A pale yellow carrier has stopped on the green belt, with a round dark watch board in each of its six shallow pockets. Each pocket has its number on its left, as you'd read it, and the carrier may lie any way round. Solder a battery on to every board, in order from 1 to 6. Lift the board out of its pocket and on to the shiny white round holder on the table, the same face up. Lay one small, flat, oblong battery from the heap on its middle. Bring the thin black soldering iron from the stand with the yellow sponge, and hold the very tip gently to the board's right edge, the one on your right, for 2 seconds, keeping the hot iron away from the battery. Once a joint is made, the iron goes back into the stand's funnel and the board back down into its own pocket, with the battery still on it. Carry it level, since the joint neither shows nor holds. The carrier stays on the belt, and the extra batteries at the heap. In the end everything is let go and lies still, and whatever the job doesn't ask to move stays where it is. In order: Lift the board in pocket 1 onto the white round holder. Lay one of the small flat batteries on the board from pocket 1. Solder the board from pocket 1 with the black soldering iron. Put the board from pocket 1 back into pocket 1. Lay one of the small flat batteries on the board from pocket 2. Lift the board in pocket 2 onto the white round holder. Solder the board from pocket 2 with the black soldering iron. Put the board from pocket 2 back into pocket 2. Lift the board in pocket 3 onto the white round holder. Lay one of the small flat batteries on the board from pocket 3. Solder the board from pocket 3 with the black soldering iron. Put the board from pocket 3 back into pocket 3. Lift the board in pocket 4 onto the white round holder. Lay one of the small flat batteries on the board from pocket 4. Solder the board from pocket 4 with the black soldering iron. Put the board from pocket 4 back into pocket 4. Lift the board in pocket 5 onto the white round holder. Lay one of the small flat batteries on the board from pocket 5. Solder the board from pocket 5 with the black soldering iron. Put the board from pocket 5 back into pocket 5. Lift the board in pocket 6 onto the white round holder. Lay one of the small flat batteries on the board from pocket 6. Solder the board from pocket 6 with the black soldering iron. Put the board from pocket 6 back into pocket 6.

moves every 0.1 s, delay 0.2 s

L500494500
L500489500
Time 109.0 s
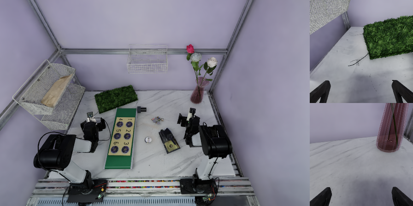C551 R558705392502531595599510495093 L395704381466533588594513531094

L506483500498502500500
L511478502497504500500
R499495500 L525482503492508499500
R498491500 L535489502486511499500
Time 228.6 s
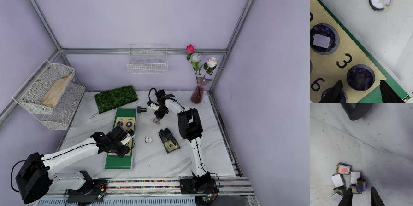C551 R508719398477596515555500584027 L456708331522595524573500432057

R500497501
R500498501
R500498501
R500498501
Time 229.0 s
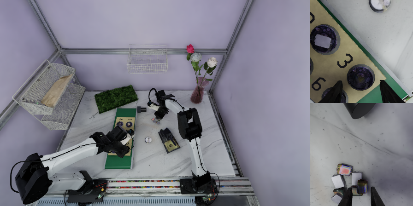C551 R507720397477596514554501584027 L456707331522594524573500432057

R500498501
R500498501
R500498501
R500498501
R500498501 L500503500
R500498501 L499506501
R501501501 L499508501
R501504500 L500509503
R501506500 L501508504
R502509500 L501507505
R502512500 L502508504
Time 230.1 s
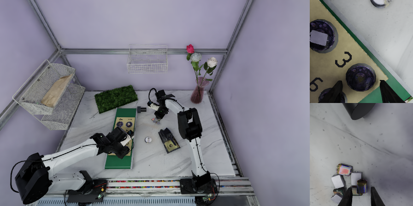C551 R507720397477596514554501584027 L455709330522595524573500432057

R502512500 L501507504
R502513498 L501506504
R502512497 L501504503
R502511497 L501503503
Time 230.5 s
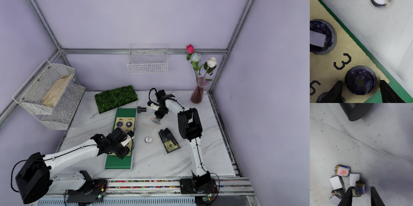C551 R507720398476596515554500584027 L455711330523594524573500432057

R502511497 L500503503
R502511497 L500503503
R501510497 L500503502
R501506498 L500501502
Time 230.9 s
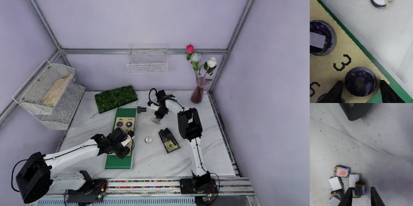C551 R508721398476596515554500584027 L455711331523594524573500432057

hold
hold
hold
hold
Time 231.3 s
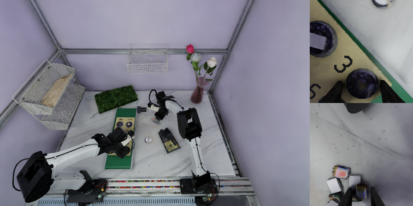C551 R508723397477596514554501584027 L455712331522594524573500431057

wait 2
L500500499
L500501499
L500501499499500500479
L500501499499500500479
L499501500500500501488
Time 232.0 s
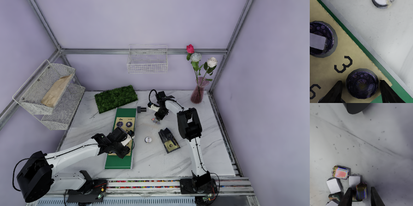C551 R508723398477596514554501584027 L455712331523594524573500431053

L499501500500500501494
L499501499500500501494
L499500500500500501494
L499500500500499501504
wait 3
L499493500500500500500
L499486500
L501473501501500499500
L505460504503500498500
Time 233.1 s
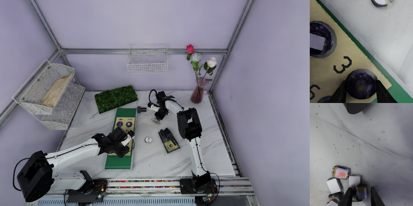C551 R508723398477596514554501584027 L455712331522595523573500431043

L514462509503501497500
L521470512503501497500
L529485515501502498500
L535497518500503499500
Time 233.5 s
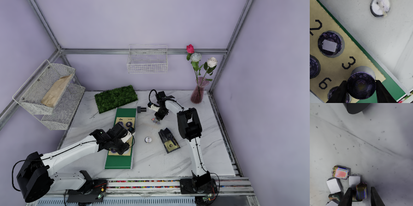C551 R508723398477596514554501584027 L457703334522594525573501431043

L536498520500502498500
R500497500501500500500 L540497523502502496500
R500494501 L544494526503502494500
R500492501502500501500 L544495526504502494500
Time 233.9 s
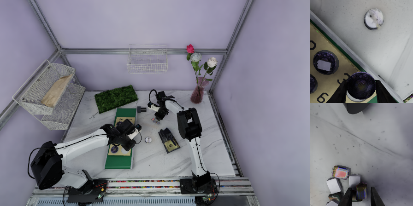C551 R508723398477596514554501584027 L465704338519596521570501429043

R499486502503500502500 L544499526504502494500
R499481503503500502500 L543503525503503494500
R498478504504500503500 L539504523503502495500
R498481505500500504500 L538507522503502495500
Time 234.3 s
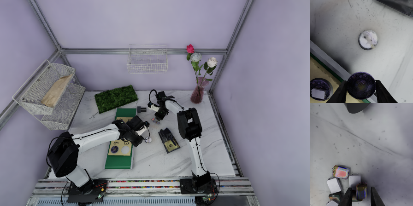C551 R508723397477596514554500584027 L477707345520596521568501427043

R498483505497500506500 L535508518503503495500
R497486505495500506500 L530506516503502495500
R496494504493500506500 L523507512503502495500
R495505499491499505500 L518506508503501495500
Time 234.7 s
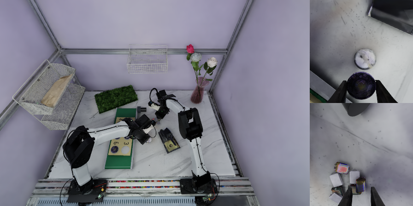C551 R509719398475596514555502584027 L485713350520596520567501426043

R495512495490498505500 L515506506503501495500
R496511494490498504500 L513506505502501495500
R496507497492499504500 L511507503502501496500
R495503499495499504500 L509507502501501497500
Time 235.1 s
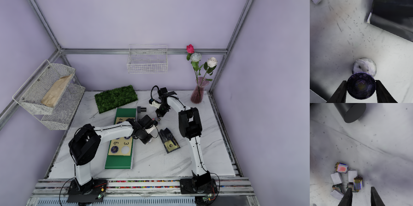C551 R509718399472596509555508583027 L488716353521595521567501426043

R495503499495499504500 L507508500501501497500
R495505499495499504500 L506509499500501497500
R495505500495499504500 L505510498
R496505500496500504500 L505508499
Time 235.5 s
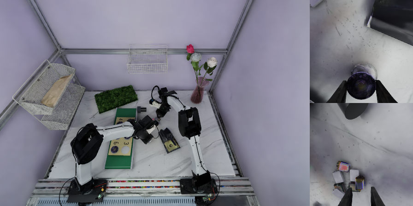C551 R509718398471595504554513583027 L489719353522595522567501426043

R496505499496500503500 L506505499
R495504500497500503500 L506502499500501497500
R495504501498499503500 L506500499500501497500
R496504501 L505500499
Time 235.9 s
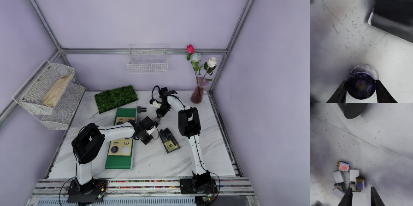C551 R509719398469595502554516583027 L489721353522595522567501426043

R497502500 L505501499
L505501498
L503501498
L502500498
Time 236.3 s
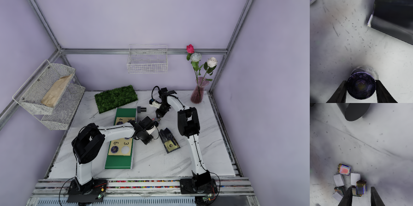C551 R508720399467594500553518583027 L490721354523595522567501426043

L502500498
hold
hold
hold
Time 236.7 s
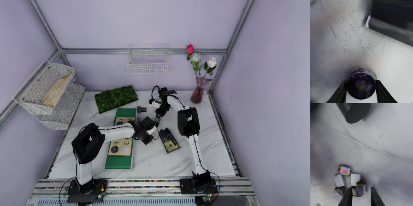C551 R507720399467594501553518583027 L490721353524595522566500425043

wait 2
L499501500
L499503500500500501500
L498504500
L498505500
L499504500
L499503500
L500501501500500501515
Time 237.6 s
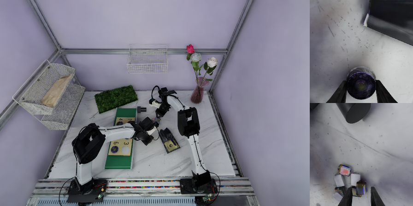C551 R507720399467594501553518583027 L490722353524595521566500425043

L500501501500500501515
L500501501500500501510
hold
hold
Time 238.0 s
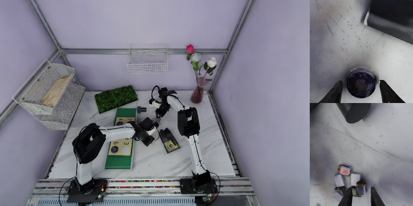C551 R507720399467594501553518583027 L490722353524595521566500425057

L501498501
L500498501
L501498501
L500498501
L500498501
L500490501501500499500
L501483502
L500469501502500498500
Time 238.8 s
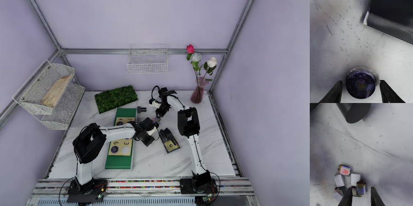C551 R507720399467594501553518583027 L490722353523595521566500425057

L498455500503500496500
L497459499503500496500
L488459495504498495500
L480464492505497495500
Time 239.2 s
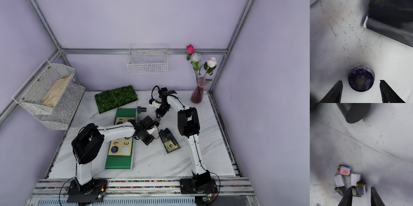C551 R507720399467594501553518583027 L490717353524595521566500425057

L468469486505496495500
L460474482506495495500
L460478484506494494500
L460484487507493493500
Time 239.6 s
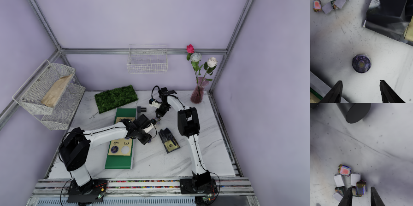C551 R507720399467594501553518583027 L486707349528593525566501425057

L461487488508493492500
L463490489508494492500
R500502499 L466492491507494492500
R500503499 L472493494507494492500
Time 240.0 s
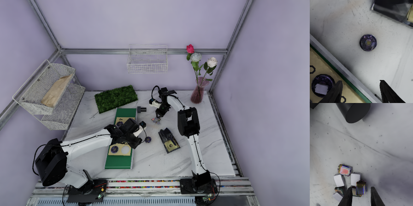C551 R507720399467594501553518583027 L472703343530590531570501428057

R500504498 L477496494506495493500
R500505497 L483497495505497494500
R500506496 L486497497505497495500
R500508496 L488498499504497495500
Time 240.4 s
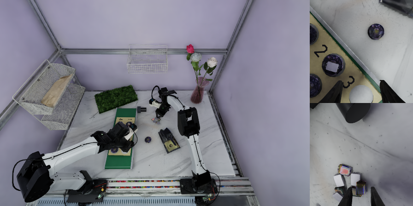C551 R507720399467594501553518583027 L462702339532587536573501432057

R500507496 L489499498504498495500
R499505497 L490499498504498496500
R499504498 L491498498503499496500
R499502499 L494498500503499496500
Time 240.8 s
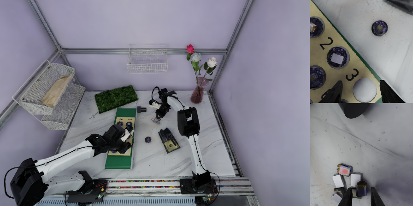C551 R508722398467594500553519583027 L458702338533586539575501434057

R498502499 L494499499503499496500
R498503498 L493502497502500497500
R499504497 L494501498502500497500
R499501498 L496499500502500497500
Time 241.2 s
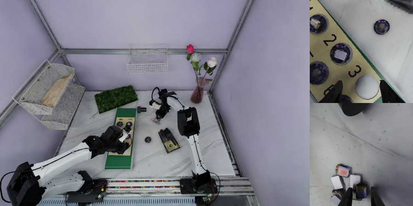C551 R508723398467594500553519583027 L456702337533585541576501435057

R499501498 L498499500502500497500
R499501498 L499500500502501497500
R499501498 L499500500502501498500
R499501498 L499500500502501498500
R499501498 L500499500502501498500
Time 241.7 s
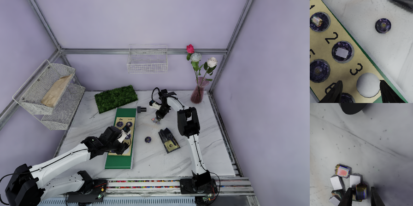C551 R508723398467594500553519583027 L455702337533585541577501436057

L501498501
L501498501
hold
hold
